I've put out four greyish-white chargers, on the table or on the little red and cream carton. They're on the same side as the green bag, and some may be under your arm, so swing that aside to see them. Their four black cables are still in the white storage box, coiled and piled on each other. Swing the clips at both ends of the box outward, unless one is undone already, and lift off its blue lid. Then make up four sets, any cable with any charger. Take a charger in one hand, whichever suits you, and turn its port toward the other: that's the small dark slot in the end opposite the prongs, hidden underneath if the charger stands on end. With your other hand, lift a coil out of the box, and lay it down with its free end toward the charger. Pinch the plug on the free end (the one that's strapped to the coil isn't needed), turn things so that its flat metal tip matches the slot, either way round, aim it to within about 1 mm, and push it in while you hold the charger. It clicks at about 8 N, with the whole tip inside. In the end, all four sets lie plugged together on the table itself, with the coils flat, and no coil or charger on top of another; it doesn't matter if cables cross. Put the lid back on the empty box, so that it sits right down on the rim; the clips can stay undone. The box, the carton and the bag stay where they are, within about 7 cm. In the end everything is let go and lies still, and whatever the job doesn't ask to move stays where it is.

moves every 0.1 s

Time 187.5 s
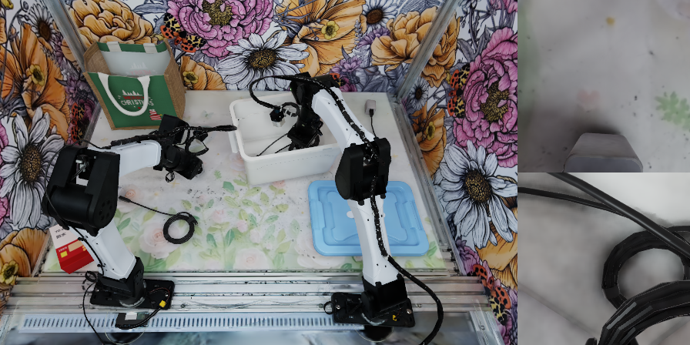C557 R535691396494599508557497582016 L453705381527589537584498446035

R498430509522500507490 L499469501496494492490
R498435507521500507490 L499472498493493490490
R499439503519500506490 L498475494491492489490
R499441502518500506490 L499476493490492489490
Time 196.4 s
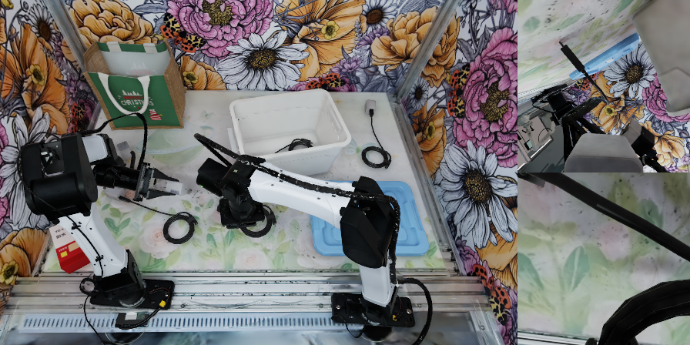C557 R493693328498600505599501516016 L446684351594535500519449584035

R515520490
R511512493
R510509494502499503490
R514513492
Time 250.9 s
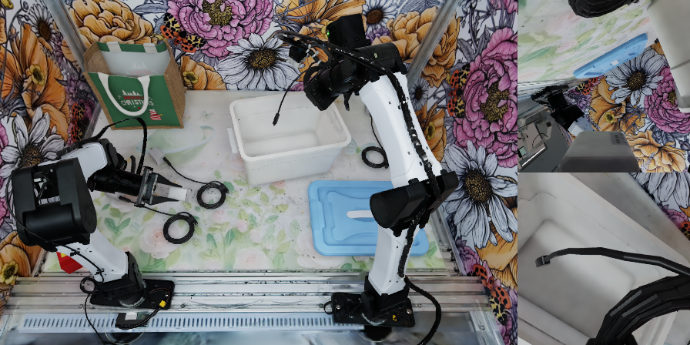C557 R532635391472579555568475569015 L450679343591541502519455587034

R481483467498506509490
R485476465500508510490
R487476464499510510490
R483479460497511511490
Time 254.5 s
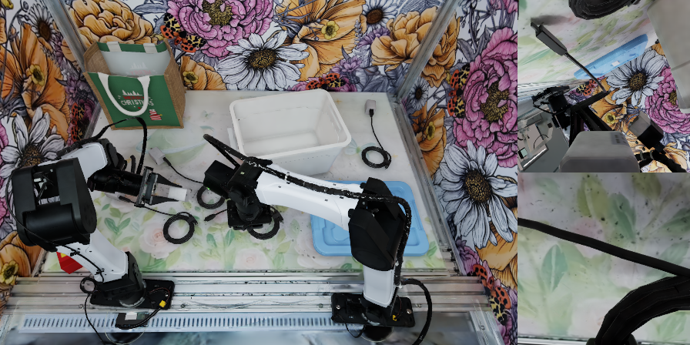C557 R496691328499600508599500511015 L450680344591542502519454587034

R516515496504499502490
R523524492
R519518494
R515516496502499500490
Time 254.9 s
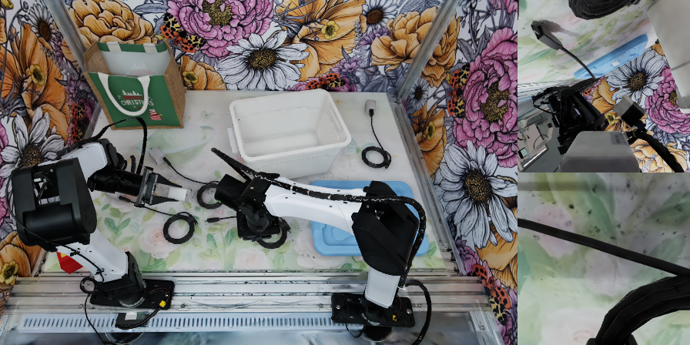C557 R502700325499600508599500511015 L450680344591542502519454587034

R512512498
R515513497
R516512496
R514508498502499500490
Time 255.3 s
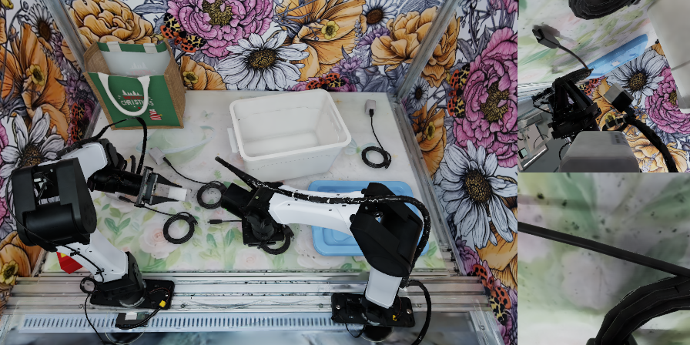C557 R505706323499600508599500511015 L450680344591542502519454587034

R512505499
R511503500
R510502500
R509502500
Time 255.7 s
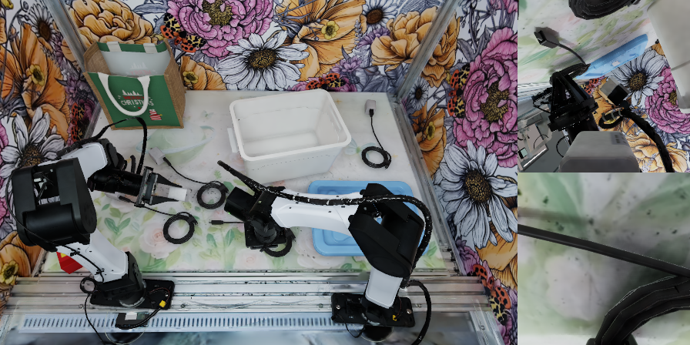C557 R506709323498600508599501511015 L450680344591542502519454587034

R508503501
R508504500
R508503500
R509501500
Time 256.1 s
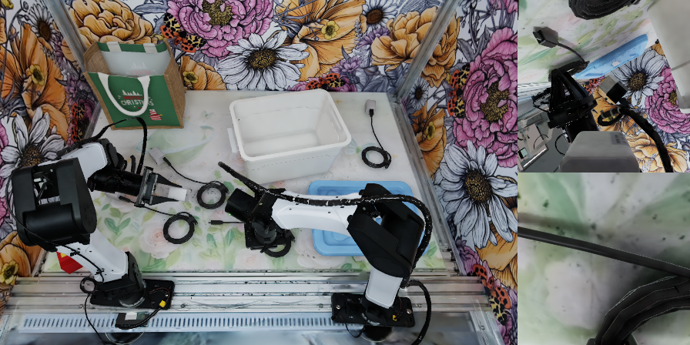C557 R506711323497600509599502511015 L450680344591542502519454587034

R509500499500499497490
R510500499500499497490
R511500499500499497490
R511500499500499497490
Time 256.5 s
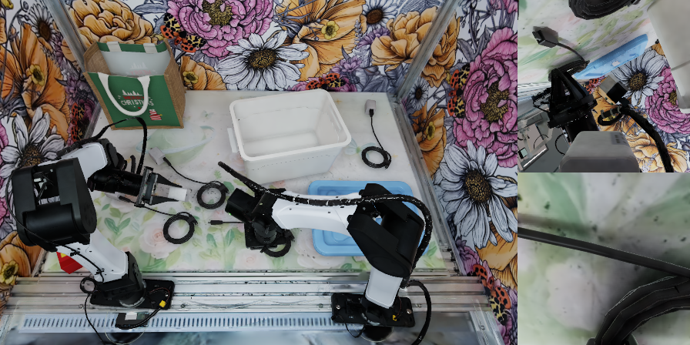C557 R506711323497600509599502511015 L450680344591542502519454587034

R510500499500499497490
R507498499
R505497499
R504497500
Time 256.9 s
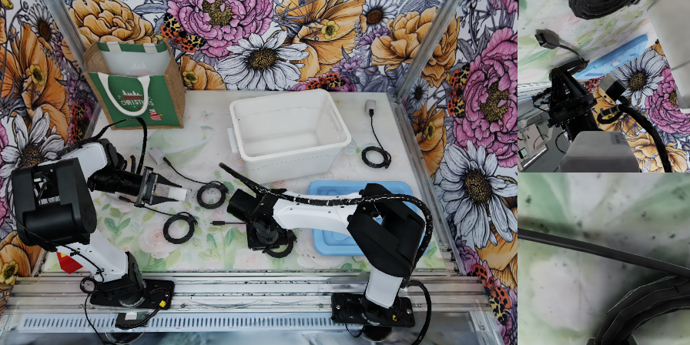C557 R508711322498600509599501512015 L450680344591542502519454587034

R503497500
R502498501
hold
hold
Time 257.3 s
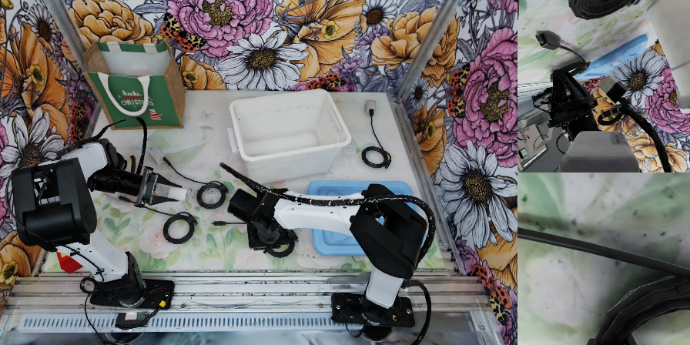C557 R509711323499600509599500512015 L450680344591542502519454587034

hold
hold
R499500500500500500520
R499500500500500500520
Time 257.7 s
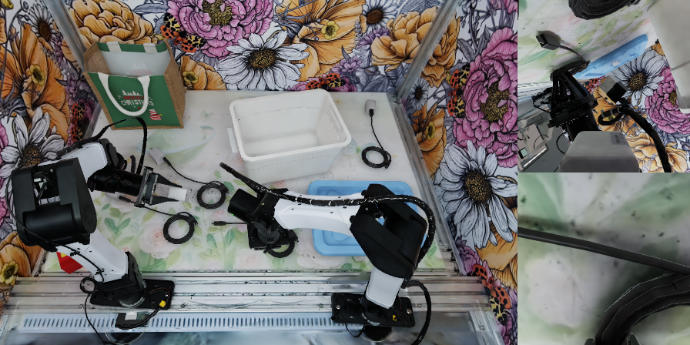C557 R509711323499600509599499512025 L450680344591542502519454587034

R499500500500500500516
hold
hold
hold
R499492500
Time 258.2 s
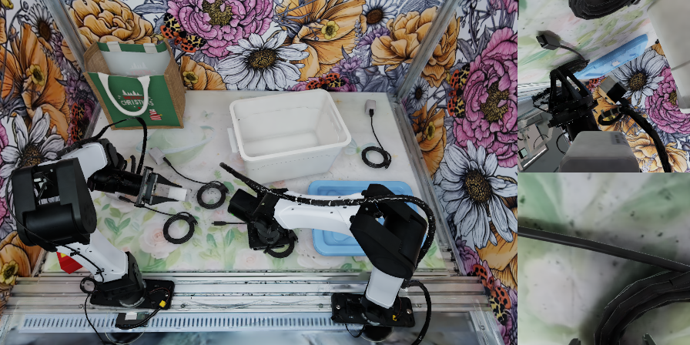C557 R509711323500600509599499512033 L450680344591542502519454587034

R499484500
R498477501
R495472502
R494477504500494504500
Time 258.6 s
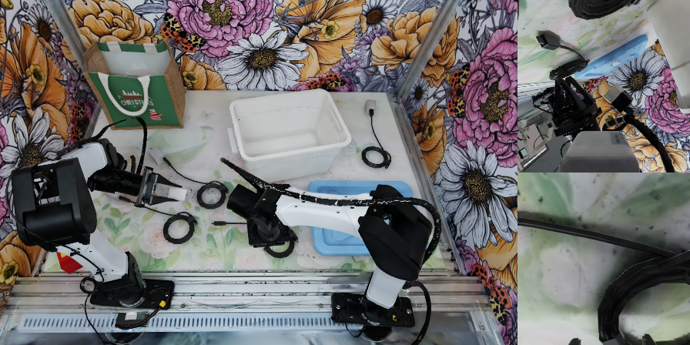C557 R508705323499600510599500512033 L450680344591542502519454587034

R493484505500488505500
R491490506499482507500
R487493507499478510500
R482494508499475512500
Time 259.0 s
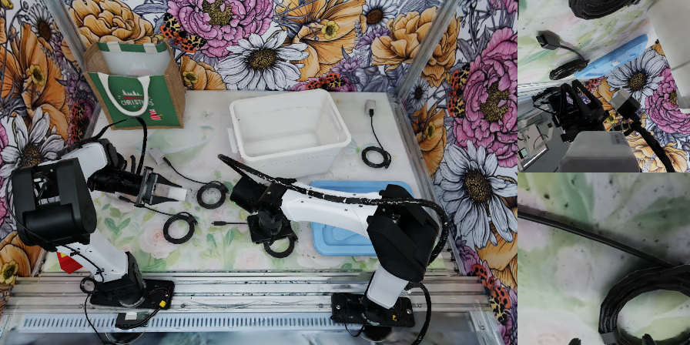C557 R508702325494599509596504526033 L450680344591542502519454587034

R479495508499474514500
R479496507499473514500
R479497507500472515500
R479497507502472515500
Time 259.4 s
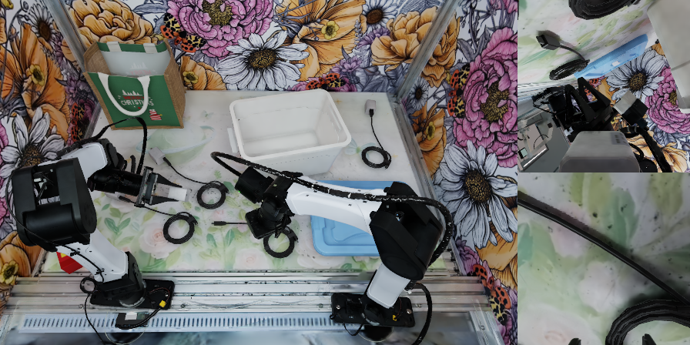C557 R504701328482598506587513548033 L450680344591542502519454587034

R479497506504472515500
R478495506505473515500
R478492506506473516500
R477491508507473517500
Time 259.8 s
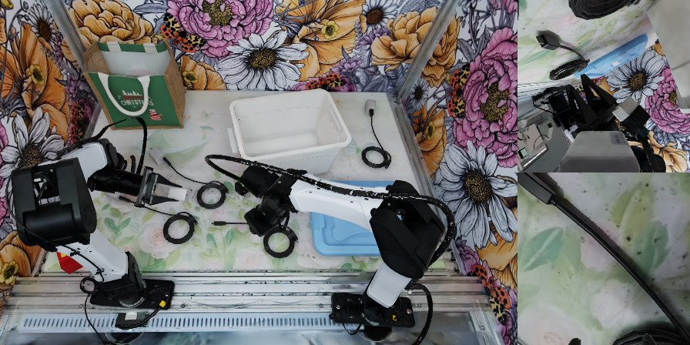C557 R501701331471596504571519568033 L450680344591542502519454587034

R478492507507473517500
R478493507508473517500
R478493506508473516500
R478493506510474516500
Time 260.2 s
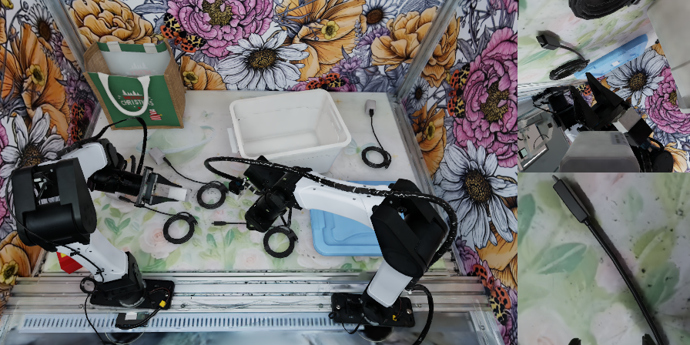C557 R498700333460592502551520583033 L450680344591542502519454587034

R478493506511474516500
R479494506512475516500
R479494507513475516500
R479493507513476516500
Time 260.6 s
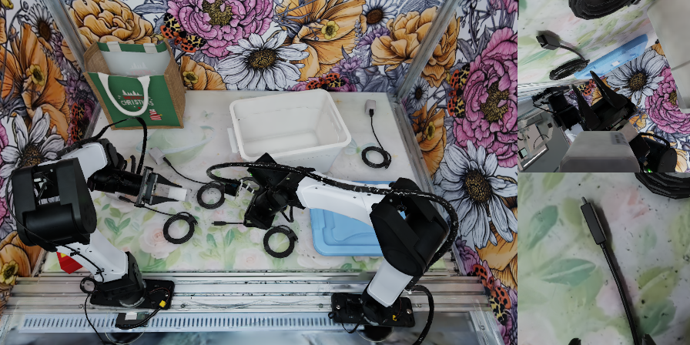C557 R494699336450587502530515594033 L450680344591542502519454587034

R479493506512478516500
R481494504510481514500
R482498503508482513500
R483500503508482512500
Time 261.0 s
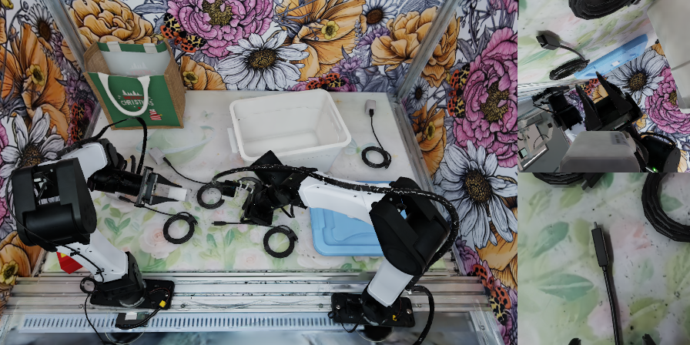C557 R491697338442581503513506599033 L450680344591542502519454587034

R484504503508482512500
R487506501505486509500
R489506498502490507500
R490504497500493506500
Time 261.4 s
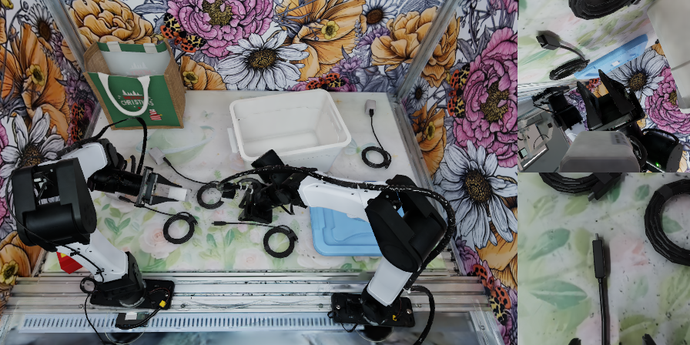C557 R490697339438578502503500600033 L450680344591542502519454587034

R491503497499495505500
R492504496498496505500
R493505496497497504500
R495505497497497503500
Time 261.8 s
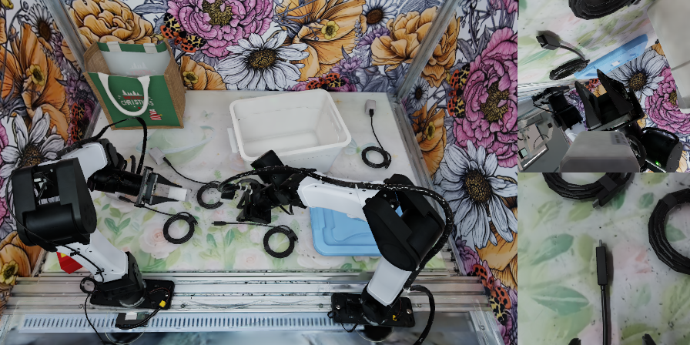C557 R488698339436577500501501600033 L450680344591542502519454587034

R496503498498498502500
R498500499
R499498500
hold
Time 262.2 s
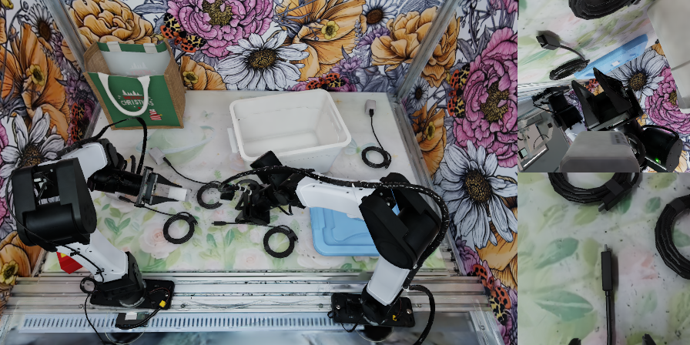C557 R487698338434575498499502600033 L450680344591542502519454587034

hold
hold
R489496500500500507506
R478492499500499515506
R468498498499498522500
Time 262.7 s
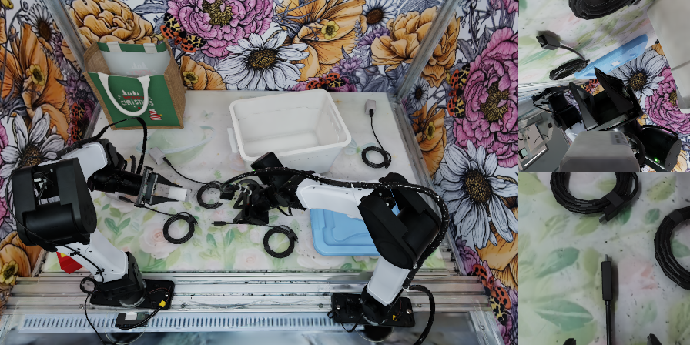C557 R485698338429570498498502600039 L450680344591542502519454587034

R462504498499497525500
R470504499499498519500
R476505500501499514500
R481503501502499510500
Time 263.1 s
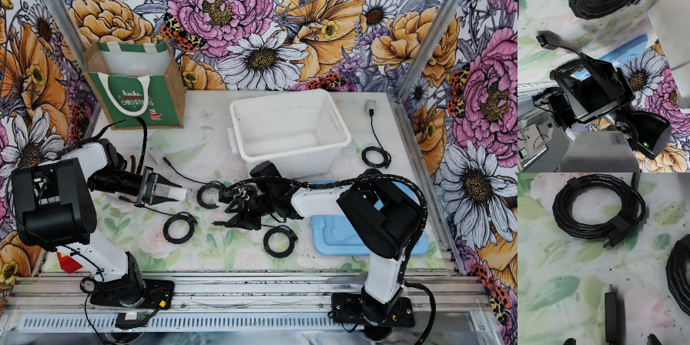C557 R479703338419559495497503600039 L450680344591542502519454587034

R485508501502500508500
R490513499500500504500
R492511498
R492507499
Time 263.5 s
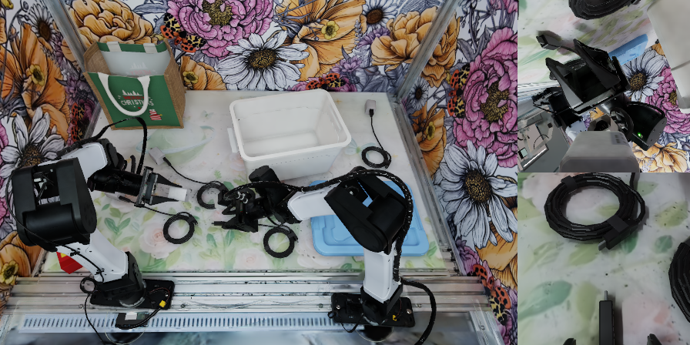C557 R477707338417556496497503600039 L450680344591542502519454587034

R493506498
R494508498
R494510497
R494510497
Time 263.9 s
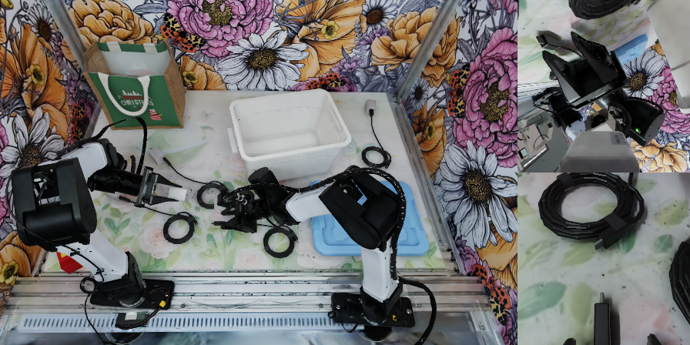C557 R476710339417555496497502600039 L450680344591542502519454587034

R495508496
R496505496
R496503497
R496503497
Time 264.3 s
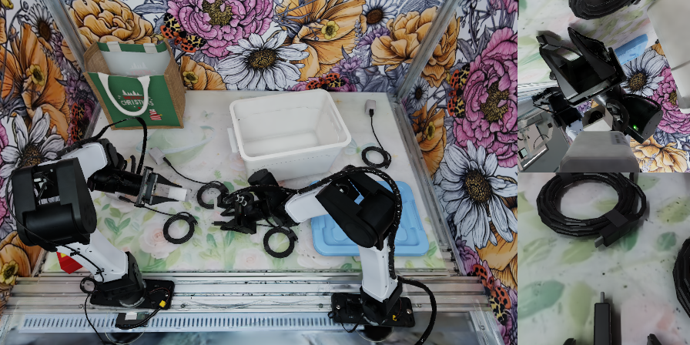C557 R476711339416555496496502600039 L450680344591542502519454587034

R496503497
R497502496
R497502496
R497502497
